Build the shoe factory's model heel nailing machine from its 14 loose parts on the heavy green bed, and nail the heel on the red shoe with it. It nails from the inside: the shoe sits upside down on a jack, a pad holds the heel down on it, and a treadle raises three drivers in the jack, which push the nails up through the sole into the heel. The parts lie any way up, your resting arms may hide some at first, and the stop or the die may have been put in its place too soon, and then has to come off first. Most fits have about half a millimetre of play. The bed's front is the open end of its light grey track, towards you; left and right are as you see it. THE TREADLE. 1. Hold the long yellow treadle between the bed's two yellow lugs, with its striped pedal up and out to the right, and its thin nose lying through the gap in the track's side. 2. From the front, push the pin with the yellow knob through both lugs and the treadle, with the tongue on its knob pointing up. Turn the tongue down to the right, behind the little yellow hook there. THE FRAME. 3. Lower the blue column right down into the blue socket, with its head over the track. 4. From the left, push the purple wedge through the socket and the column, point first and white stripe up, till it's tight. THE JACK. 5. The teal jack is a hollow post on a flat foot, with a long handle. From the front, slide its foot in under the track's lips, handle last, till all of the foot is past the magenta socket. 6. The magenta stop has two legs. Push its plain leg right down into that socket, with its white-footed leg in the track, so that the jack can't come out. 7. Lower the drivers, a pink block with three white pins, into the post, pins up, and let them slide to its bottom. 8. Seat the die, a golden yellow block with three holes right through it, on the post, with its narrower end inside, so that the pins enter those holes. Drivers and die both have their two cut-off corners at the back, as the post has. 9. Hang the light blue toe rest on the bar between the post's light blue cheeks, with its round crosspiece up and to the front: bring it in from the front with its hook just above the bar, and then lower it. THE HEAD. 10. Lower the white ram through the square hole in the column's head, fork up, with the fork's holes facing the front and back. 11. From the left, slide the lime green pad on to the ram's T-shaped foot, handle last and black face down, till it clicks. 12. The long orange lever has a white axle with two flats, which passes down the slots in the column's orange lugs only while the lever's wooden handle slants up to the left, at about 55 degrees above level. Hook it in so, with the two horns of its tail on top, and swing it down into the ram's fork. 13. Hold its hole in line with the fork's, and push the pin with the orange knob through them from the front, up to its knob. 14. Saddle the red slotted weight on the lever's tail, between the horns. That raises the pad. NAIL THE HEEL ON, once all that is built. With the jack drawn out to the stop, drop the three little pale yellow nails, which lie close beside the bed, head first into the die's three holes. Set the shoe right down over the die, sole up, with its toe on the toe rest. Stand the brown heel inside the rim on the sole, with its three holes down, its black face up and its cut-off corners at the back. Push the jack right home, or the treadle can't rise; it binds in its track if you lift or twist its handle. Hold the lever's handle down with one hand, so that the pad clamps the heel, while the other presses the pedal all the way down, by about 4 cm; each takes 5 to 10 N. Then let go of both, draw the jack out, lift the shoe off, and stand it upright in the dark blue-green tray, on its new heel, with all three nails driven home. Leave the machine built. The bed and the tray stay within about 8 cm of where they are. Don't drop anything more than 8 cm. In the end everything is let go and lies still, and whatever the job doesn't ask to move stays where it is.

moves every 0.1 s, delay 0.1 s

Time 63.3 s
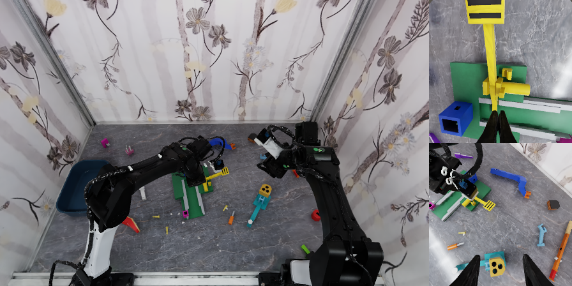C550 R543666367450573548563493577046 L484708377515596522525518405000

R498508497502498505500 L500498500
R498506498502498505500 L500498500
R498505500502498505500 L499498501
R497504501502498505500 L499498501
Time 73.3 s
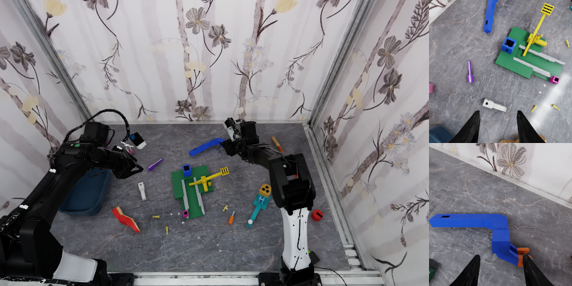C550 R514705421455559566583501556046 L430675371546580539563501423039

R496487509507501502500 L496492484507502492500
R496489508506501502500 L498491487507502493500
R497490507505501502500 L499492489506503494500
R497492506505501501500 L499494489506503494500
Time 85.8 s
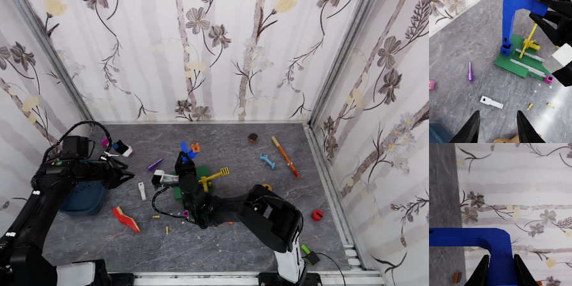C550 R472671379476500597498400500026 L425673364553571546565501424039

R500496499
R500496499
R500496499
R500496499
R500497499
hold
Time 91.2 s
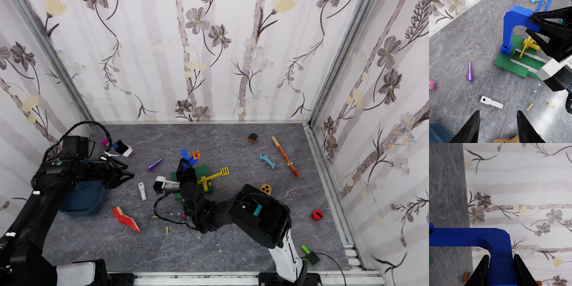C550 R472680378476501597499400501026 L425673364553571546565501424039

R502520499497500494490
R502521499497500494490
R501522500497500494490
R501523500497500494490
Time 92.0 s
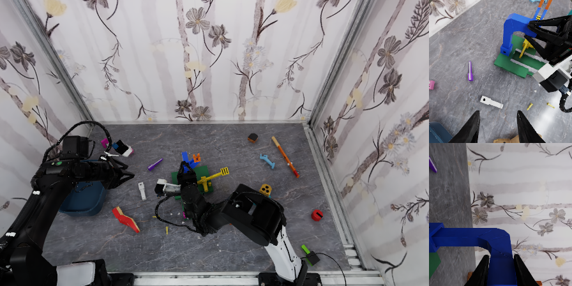C550 R472685378476500597500400500026 L425673364553571546565501424039

R501519500496500493490
R501519500496500493490
R501519500496500493490
R501519500496500493490
R501519500496500493490
R501519500496500493490
R501518500496500493490
R500500500500500500490
hold
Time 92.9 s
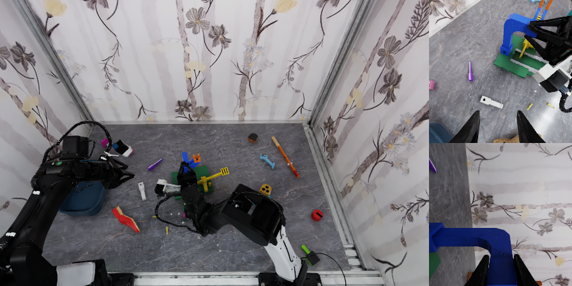C550 R472685378476500597500400500026 L425673364553571546565501424039

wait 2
R500497500501500501490
R499494500
R499495500501500502516
R499494500501500502516
R499494500501500502514
R499489500502500503500
R499487500502500504500
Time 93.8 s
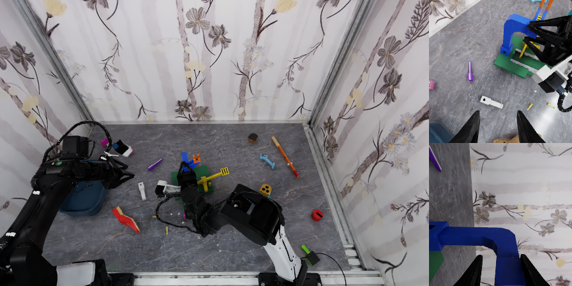C550 R472686378476501597498400501040 L425673364553571546565501424039

R499487500502500504500
R503491488502500503500
R506494477501500502500
R513494464500500503500
R517494459499499503500
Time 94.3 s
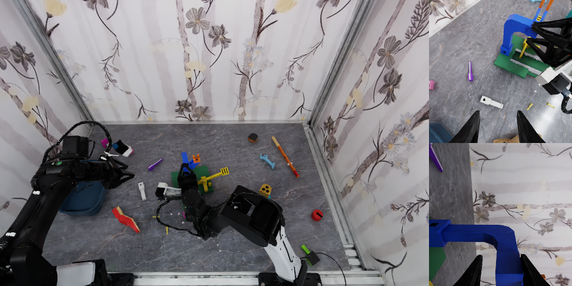C550 R473687374476501597499400501041 L425673364553571546565501424039

R518493463499500504500
R525489470497500511500
R531480475495499519500
R529477480495499521500
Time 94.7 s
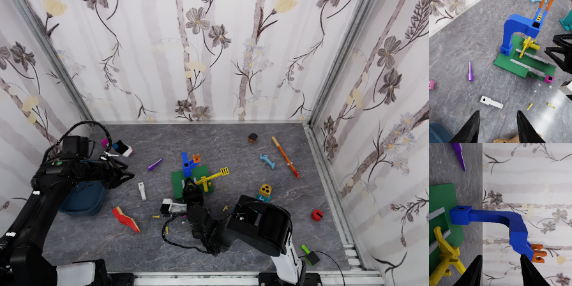C550 R479690362473507596497400506041 L425673364553571546565501424039

R525481485492498524493
R520490487490497525493
R520498489487496526490
R518500492485496527494
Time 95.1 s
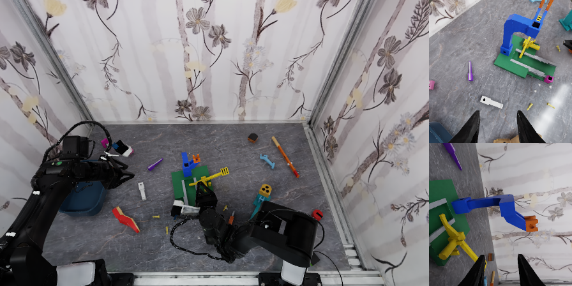C550 R489688356471509595516402514033 L425673364553571546565501424039

R513501495484496528491
R512502497483497528494
R509505497482498527491
R508506497481498527494
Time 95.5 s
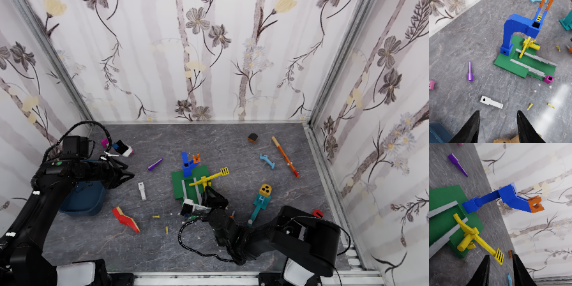C550 R494690354467517593537412529022 L425673364553571546565501424039

R506506498481499527492
R506506498481500526495
R504507498481500526494
R503506498480501525500
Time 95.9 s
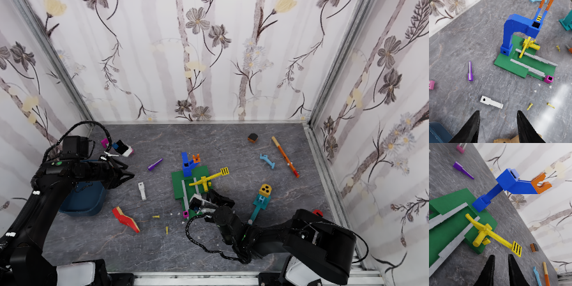C550 R497694353463526589556429544012 L425673364553571546565501424039

R503505499480502525495
R502504500480502525500
R500503501480503525493
R498502501480504525500
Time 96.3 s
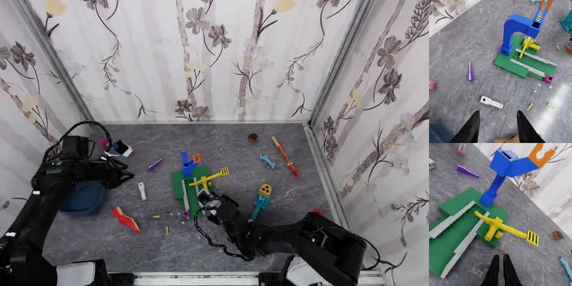C550 R500698353461536585570452553002 L425673364553571546565501424039

R496499501480504525500
R494494503481505525500
R492490506481506525500
R490488508482507525500
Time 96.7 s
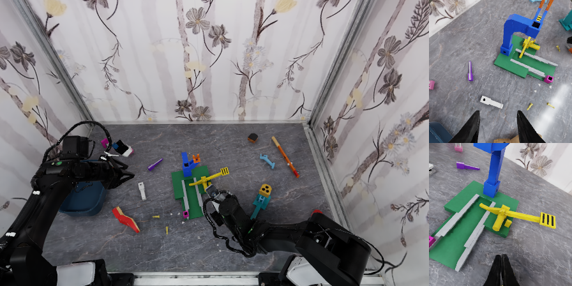C550 R501703352459547578580478555000 L425673364553571546565501424039

R489488509481507525500
R489489509481508524500
R488490511481508524500
R487492512481508523500
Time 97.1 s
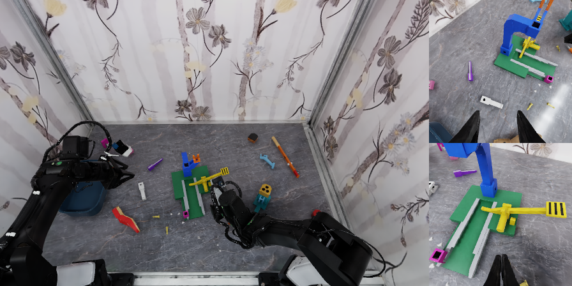C550 R500703354457553573587505548000 L425673364553571546565501424039

R485494515480508522500
R483493517480509521500
R477493525481509521500
R474494529483508520500
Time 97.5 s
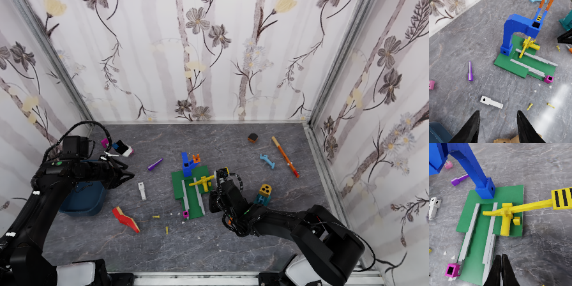C550 R497705358454559566589530535000 L425673364553571546565501424039

R478494524488506515500
R480496520493503512500
R481495518497501509500
R482495521499501507500
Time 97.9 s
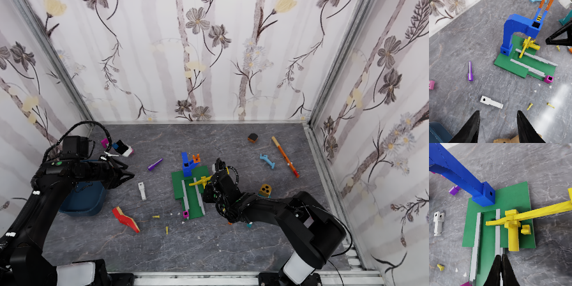C550 R491708364453564561587544522000 L425673364553571546565501424039

R483491521501501507500
R485485518503500507500
R487485517504500506500
R488485517505499506500
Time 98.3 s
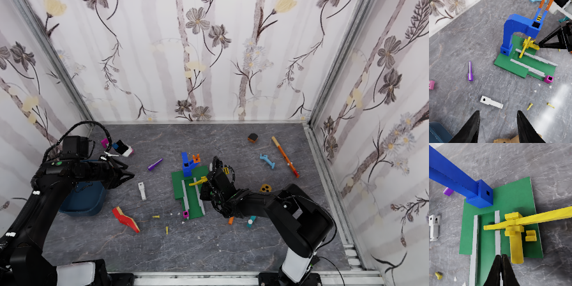C550 R489711367453566558587546519000 L425673364553571546565501424039

R487486517506499506500
R487486517506499506500
R486485518506499506500
R486483518506499506500
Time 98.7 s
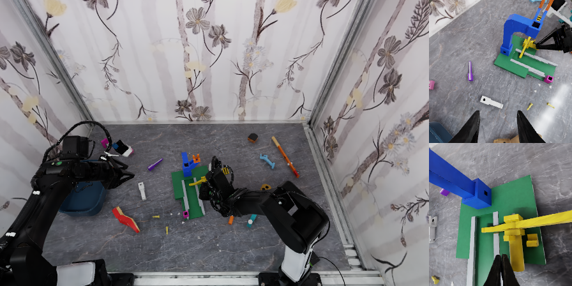C550 R488713368453567558587546518000 L425673364553571546565501424039

R488481516506499506500
R490480514506499506500
R491480513506499506500
R491480513506499505500
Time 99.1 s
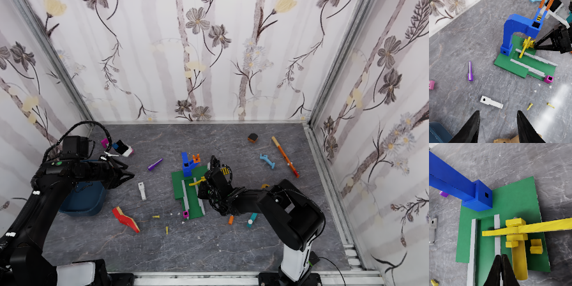C550 R486714369453566558587546518000 L425673364553571546565501424039

R491480513506499505500
R492483511506499505500
R495489506504499503500
R498496502
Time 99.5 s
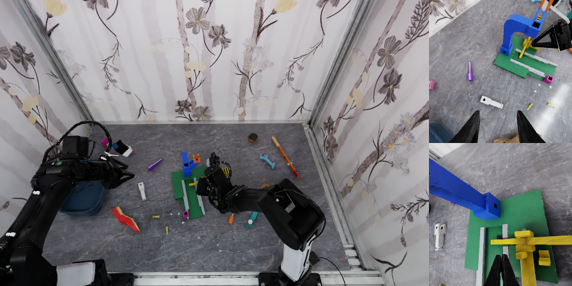C550 R484710372450562561585549520000 L425673364553571546565501424039

hold
hold
hold
hold
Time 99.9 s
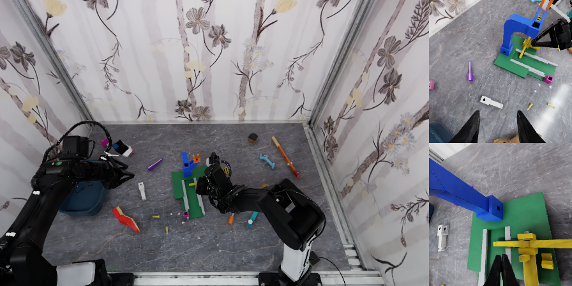C550 R484709373449561561584549521000 L425673364553571546565501424039

R501502501
R501503502
R501505503
R501506504500501500500
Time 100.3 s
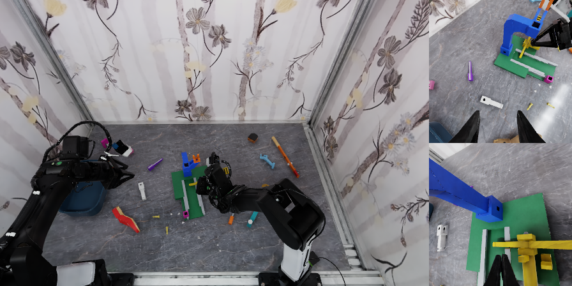C550 R484709373449561561584549522000 L425673364553571546565501424039

R500506504
R500505505
R502503504
R504500504
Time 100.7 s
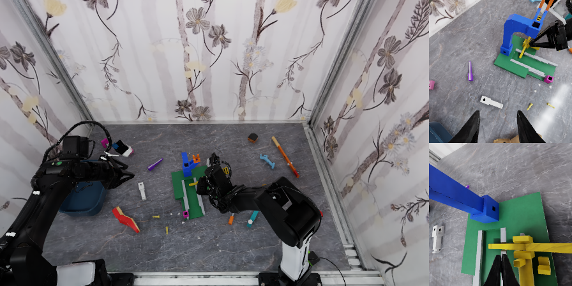C550 R485712374450561561585549521000 L425673364553571546565501424039

R505499503
R505500501
R506500500
R506501499
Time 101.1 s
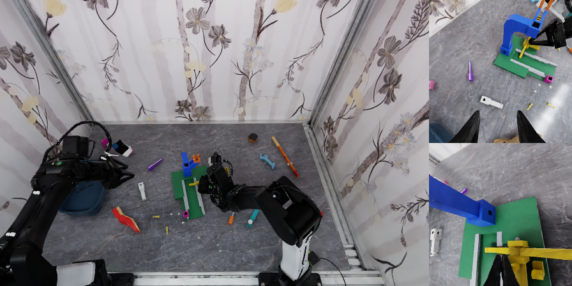C550 R486712375450560562585549521000 L425673364553571546565501424039

R507501499
R508502498
R509502497
R509502496
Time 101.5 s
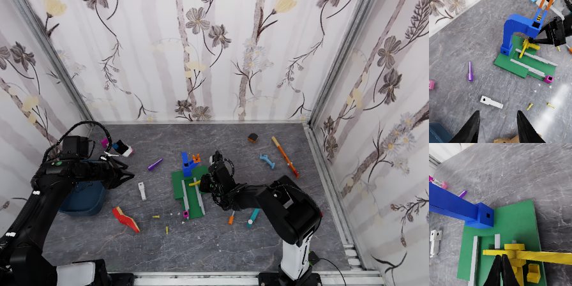C550 R487711377450560562584549521000 L425673364553571546565501424039

R510503495
R510502495500500499500
R510501495
R509499495
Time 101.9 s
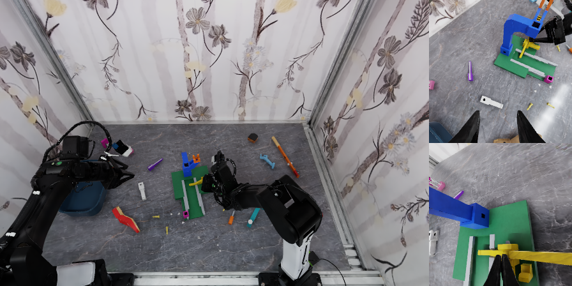C550 R489712377450561562585549521000 L425673364553571546565501424039

R509498496
R510497496
R510497496
R509496495
